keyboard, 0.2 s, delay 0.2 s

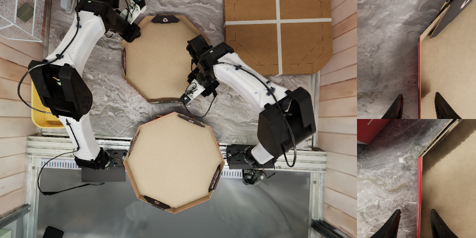R 75 712 134, -15 97 -19, -73 2 68, 44. L -182 711 370, 25 93 27, 73 0 -68, 43. Camera 739, 0 100 2, 100 0 0

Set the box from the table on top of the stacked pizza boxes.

R> w1 x44 L> a1 s1 x43
